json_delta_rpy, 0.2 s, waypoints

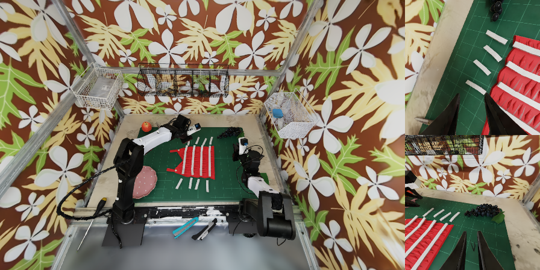R 344 -283 156, 95 24 -21, 24 -97 0, 20. L 456 1 100, 46 -34 -82, -86 -41 -32, 39. Camera -119 -60 880, 60 -3 -80, -2 -100 2

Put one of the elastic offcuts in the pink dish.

{"right": {"position": {"x": -0.1, "y": 0.0, "z": -0.1}, "grip": 0.20}, "left": {"position": {"x": 9.8, "y": -44.1, "z": -16.5}, "rotation": {"roll": -5.4, "pitch": 2.5, "yaw": 7.4}}}
